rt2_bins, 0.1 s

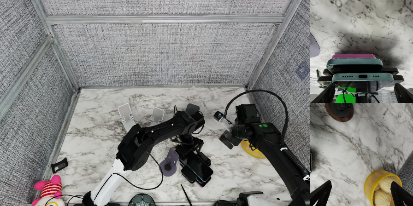R 295 -281 169, 52 1 -86, 63 -68 37, 91. L 228 -114 55, -31 -27 -91, 65 -76 1, 88. Camera -140 57 896, 64 0 -77, -1 -100 -1

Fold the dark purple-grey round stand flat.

0 128 128 128 128 128 128 0 127 129 135 130 129 126 10
